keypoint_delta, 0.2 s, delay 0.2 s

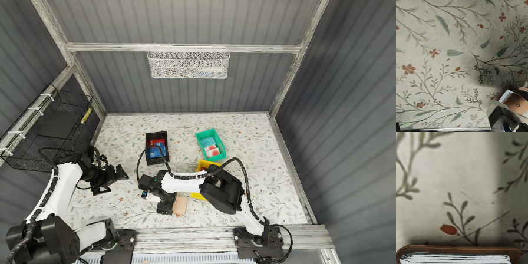R -130 857 272, 1 100 1, 15 -1 99, 77. L -346 730 318, 34 93 14, 84 -37 41, 95. Camera 871, 0 77 64, 100 0 0

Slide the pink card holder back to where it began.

R501499500501499504501499495 L500500500504498502497502498
